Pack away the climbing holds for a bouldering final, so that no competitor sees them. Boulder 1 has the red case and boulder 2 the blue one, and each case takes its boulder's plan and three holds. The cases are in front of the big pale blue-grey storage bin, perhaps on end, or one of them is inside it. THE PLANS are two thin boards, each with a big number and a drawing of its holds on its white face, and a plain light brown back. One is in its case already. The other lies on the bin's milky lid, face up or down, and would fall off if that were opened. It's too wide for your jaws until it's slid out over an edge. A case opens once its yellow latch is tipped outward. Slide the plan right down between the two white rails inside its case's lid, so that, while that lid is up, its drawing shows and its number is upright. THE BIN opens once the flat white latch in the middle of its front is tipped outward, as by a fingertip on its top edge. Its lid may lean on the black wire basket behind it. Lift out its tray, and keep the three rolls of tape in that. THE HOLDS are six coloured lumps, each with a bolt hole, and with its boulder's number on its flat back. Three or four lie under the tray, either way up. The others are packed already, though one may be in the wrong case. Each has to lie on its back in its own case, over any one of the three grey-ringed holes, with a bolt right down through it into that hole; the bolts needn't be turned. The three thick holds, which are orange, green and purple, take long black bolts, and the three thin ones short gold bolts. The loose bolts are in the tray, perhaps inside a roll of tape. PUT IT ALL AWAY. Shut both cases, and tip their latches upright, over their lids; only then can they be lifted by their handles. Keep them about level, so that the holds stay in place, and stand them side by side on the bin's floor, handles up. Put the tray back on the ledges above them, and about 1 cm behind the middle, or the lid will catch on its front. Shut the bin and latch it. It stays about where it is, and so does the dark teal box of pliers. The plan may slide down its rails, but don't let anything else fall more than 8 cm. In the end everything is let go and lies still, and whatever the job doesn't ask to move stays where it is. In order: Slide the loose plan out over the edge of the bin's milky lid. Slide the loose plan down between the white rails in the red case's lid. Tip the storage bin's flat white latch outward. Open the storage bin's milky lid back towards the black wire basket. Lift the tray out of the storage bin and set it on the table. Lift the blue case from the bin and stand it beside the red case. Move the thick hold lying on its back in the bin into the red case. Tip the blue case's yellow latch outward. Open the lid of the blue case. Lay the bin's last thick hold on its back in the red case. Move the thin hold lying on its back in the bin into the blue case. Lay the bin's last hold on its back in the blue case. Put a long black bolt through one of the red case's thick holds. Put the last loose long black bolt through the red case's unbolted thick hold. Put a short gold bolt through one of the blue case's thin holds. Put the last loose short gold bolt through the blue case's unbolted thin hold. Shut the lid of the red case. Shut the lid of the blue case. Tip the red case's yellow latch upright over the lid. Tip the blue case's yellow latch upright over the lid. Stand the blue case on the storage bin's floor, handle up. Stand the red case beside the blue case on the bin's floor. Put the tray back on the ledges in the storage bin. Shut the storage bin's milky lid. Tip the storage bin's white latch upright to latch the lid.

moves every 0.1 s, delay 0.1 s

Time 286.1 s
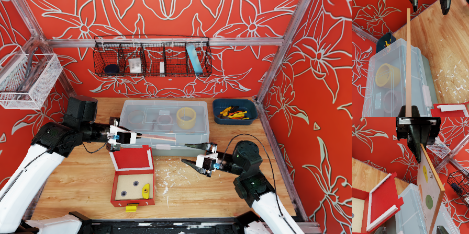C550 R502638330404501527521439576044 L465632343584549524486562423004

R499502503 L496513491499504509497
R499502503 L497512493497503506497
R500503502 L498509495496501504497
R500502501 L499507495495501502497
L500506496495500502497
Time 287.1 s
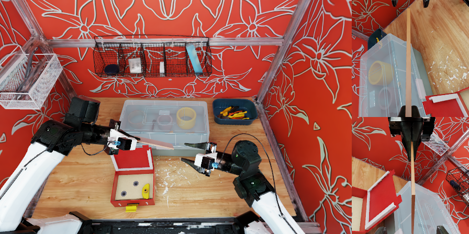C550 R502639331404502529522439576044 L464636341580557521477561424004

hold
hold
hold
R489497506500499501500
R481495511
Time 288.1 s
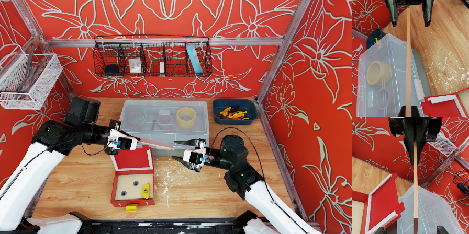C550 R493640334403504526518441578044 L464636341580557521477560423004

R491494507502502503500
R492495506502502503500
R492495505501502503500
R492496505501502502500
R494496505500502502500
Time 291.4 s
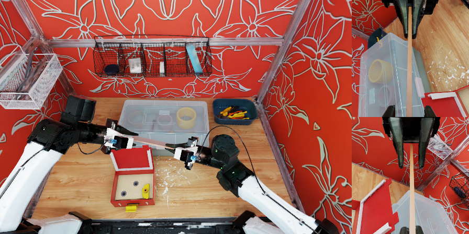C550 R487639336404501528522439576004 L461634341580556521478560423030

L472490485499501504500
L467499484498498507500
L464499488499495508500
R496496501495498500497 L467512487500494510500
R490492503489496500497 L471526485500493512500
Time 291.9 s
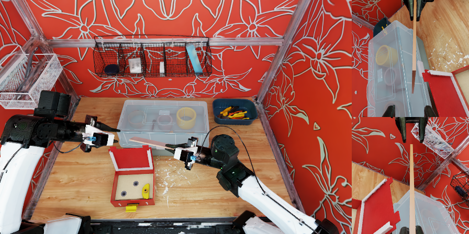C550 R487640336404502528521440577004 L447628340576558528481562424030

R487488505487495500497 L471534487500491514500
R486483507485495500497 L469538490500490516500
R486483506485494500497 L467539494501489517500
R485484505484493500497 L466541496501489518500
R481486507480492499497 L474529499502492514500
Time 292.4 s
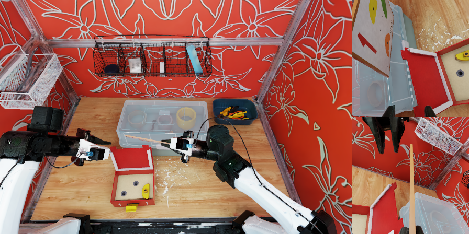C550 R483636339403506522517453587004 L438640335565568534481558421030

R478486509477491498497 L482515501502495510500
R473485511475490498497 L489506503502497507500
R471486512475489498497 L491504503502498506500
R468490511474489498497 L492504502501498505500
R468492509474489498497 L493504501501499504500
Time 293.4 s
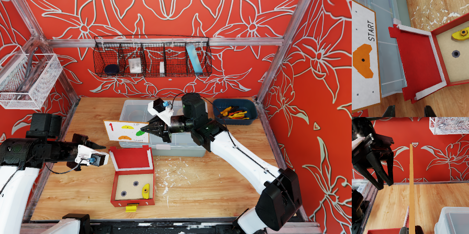C550 R466629350401515499499503600004 L432645335555574540479558421030

R493509498494496500497 L500501498
R494508497497497501497
R495510498499497501497
R495512499
R495510500
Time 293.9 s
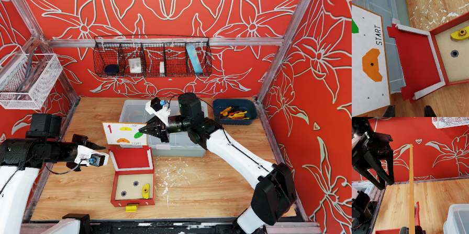C550 R465632350401515495497510599004 L432645335555574539479557421030

R494510501
R495509501
R495508501
R495506501
R495504501
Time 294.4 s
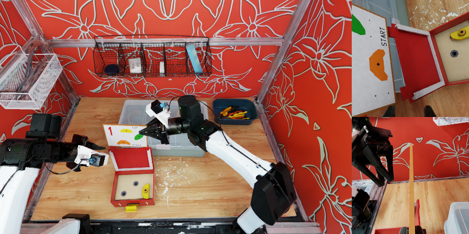C550 R464635350401515495496510599004 L432645335555574539479557421030

R495504501
R495504501
R495504501
R496504500
R497501499
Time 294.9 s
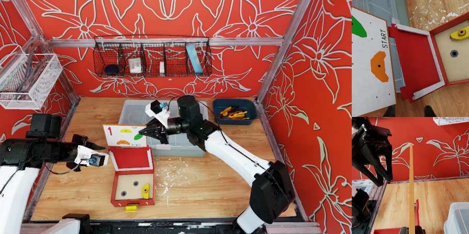C550 R464636350401515494496510599004 L432645335555574539479557421030

R499499498
R499499499
R500499500
hold
hold
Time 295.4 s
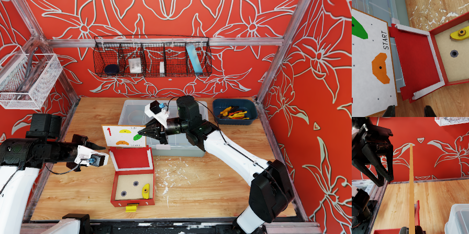C550 R463636350401514493494510599004 L432645335555574539479557421030

R500505503499500499497
R500509506
R500510507
R501510507
R502508507
R503509506500501501497
R503509507
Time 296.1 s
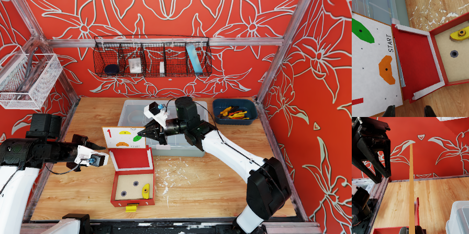C550 R462639351401515492493511599004 L432645335555574539479557421030

R502510506
R502508507
R503507507
R504505506
R504503506
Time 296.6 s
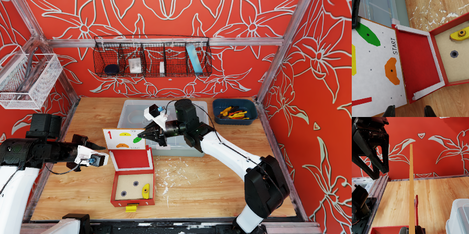C550 R462642351401515491493511599004 L432645335555574539479557421030

R504502506
R504502506
R504502506
R504502505
R502502502
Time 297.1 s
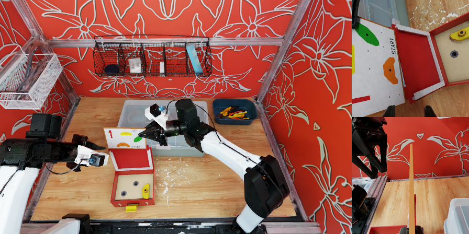C550 R462642352401514492494511599004 L432645335555574539479557421030

hold
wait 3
R501501501
R501502503
R502505503
R501508503499500501497
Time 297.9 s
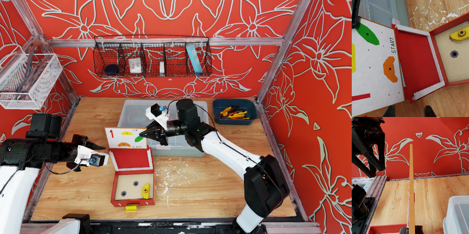C550 R463643353401514492494512599004 L432645335555574539479557421030

R501510501
R501511501
R503508501
R505505501
R504505501500500500497
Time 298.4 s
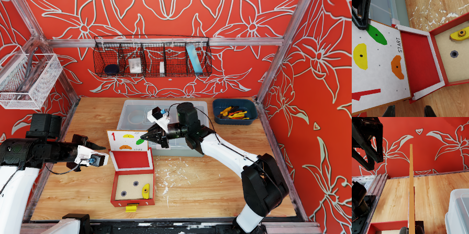C550 R464647353401514492494514599004 L432645335555574539479557421030

R502505501
R501504502
R500505501500500497497
R498506501499500495497
R496508501499500492497
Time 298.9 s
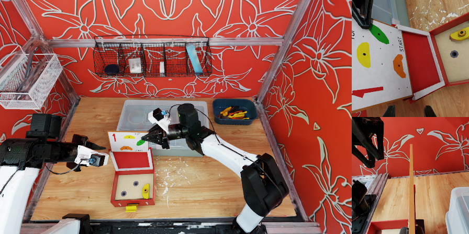C550 R464648353401514491493514599004 L432645335555574539479557421030

R494508500498500491497
R495508500499500492497
R497507501500501494497
R499507501500501495497
R499507501500501496497
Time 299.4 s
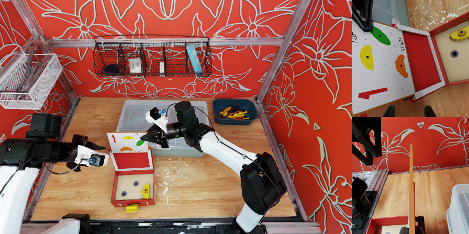C550 R463649353402519490493515599004 L432645335555574539479557421030

R499506501500501496497
R499504502500502497497
R499502502
R499501501
hold
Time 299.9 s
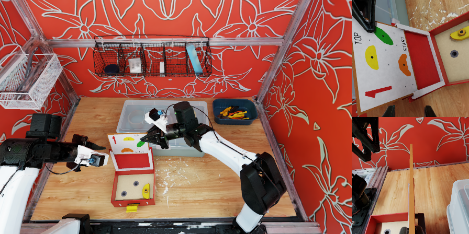C550 R463650353403521490494516599004 L432645335555574539479557421030

hold
hold
hold
hold
hold
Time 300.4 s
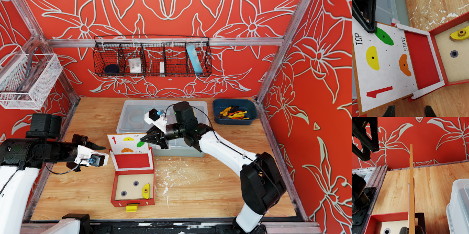C550 R463651353403522491494516599004 L432645335555574539479557421030

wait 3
R499503500499499500497
R498507500498498499497
R498512499
R498517499
R499516498
R500516497
R500514497499499499519
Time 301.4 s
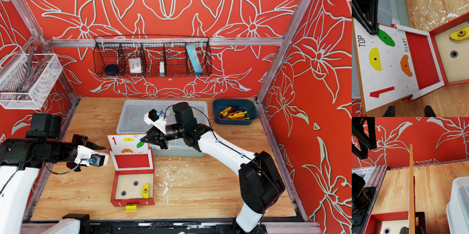C550 R462652353403522490494517598004 L432645335555574539479557421030

R500512498499499499519
R500510498499499499515
R500508498
R500508497
R500507497
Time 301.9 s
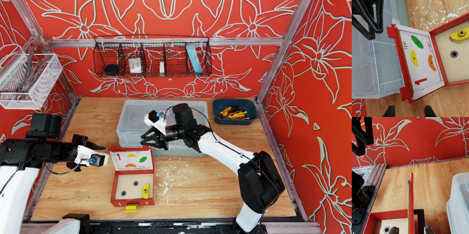C550 R462654353403524491495518598022 L432645335555574539479557421030

R500504497 L500499503500499499500
R499500498 L500498506500497498500
R499497498 L499498511499495496500
R499497498 L498498515497493495500
R500498498 L497498519496492494500
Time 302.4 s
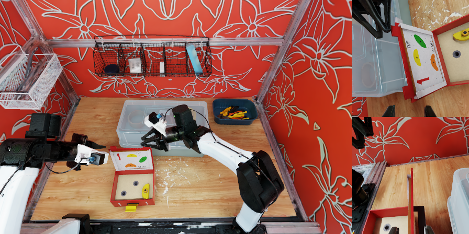C550 R462656353403524490495518598022 L432644336555573541482558421030

R500498498 L498497520496491493500
R510493500 L496494528496487489500
R520488501 L494492536495483486500
R531479502 L492492538495482485500
R539468502 L492493536495483485500
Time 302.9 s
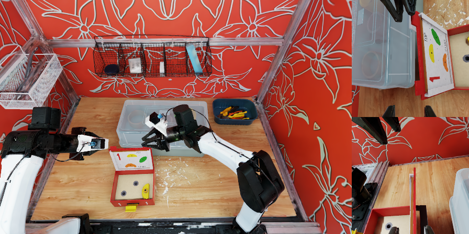C550 R464656353404524489493519598022 L429646346556571544501552415030

R536462499 L494493530497486487500
R529468500502506499500 L493496531496485485500
R525481502502513495500 L491500534494483484500
R521496503500520492500 L488508538491481482496
R519507506499525489500 L487513539489481482500
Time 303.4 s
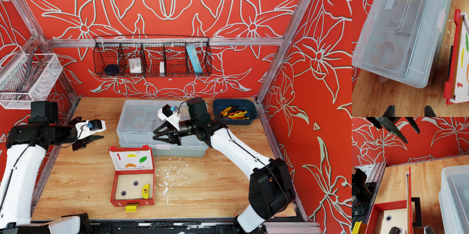C550 R475648355403525495499517599022 L425646358557564551527544414030

R517516507498529489493 L488519535489481482495
R515518509498531489493 L489522531489481482500
R513518507499532490492 L491525529489481482500
R513514509501533491500 L491525531489481483500
R514512510503534493495 L493526533488481483494
